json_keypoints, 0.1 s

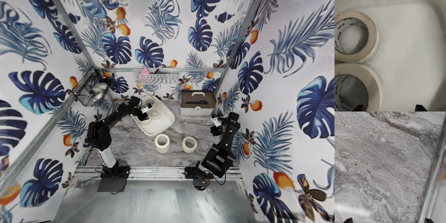R 265 -445 164, 42 0 -91, 28 -95 12, 64. L 405 108 154, 31 -45 -84, -86 -52 -4, 46. Camera -152 -79 891, 64 1 -77, 1 -100 0
{"right": {"points": [214.3, -445.4, 272.6, 253.0, -404.8, 158.5, 276.3, -484.9, 168.8]}, "left": {"points": [367.4, 162.2, 254.5, 376.3, 91.5, 152.5, 432.8, 125.5, 155.2]}}

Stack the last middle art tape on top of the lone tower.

{"right": {"points": [214.4, -445.4, 272.5, 253.0, -404.3, 158.4, 276.6, -485.3, 168.9]}, "left": {"points": [382.2, 176.6, 240.7, 385.9, 103.8, 139.8, 443.3, 137.6, 139.5]}}
